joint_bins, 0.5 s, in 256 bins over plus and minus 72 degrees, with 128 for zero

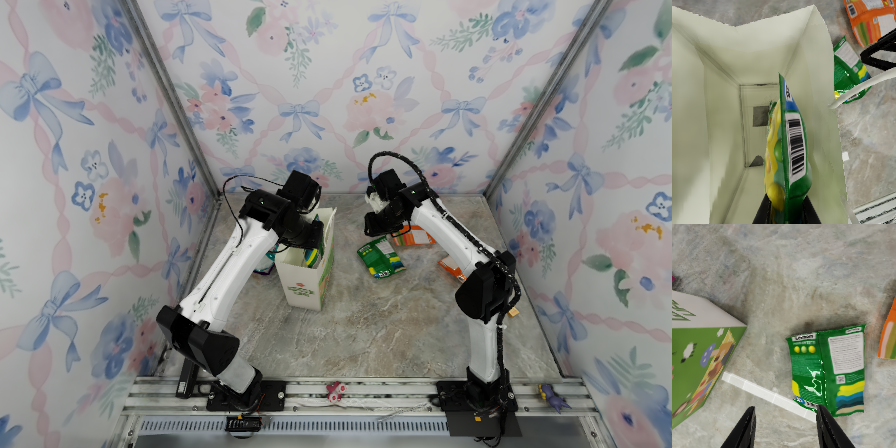R joints 30 120 122 -68 -5 13, 418 -44 183, 28 28 -92, 34 -92 -17, 43. L joints -28 92 106 -79 2 -15, 312 138 279, 36 -22 -91, -25 -96 13, 18. Camera -116 78 887, 62 -1 -78, 0 -100 1

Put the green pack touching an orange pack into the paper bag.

124 157 158 107 133 120 120 129 124 92 161 128 129 40
